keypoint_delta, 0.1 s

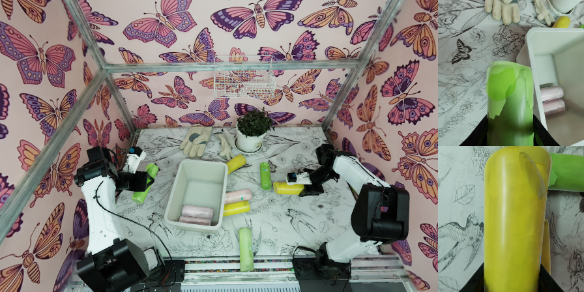R 346 796 407, -35 94 2, -1 -3 100, 45. L -275 662 377, 36 81 46, 93 -25 -27, 42. Camera 883, -1 77 63, 100 1 0

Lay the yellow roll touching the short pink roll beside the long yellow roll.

R556517476490496522495499474 L500500500480505506520494494
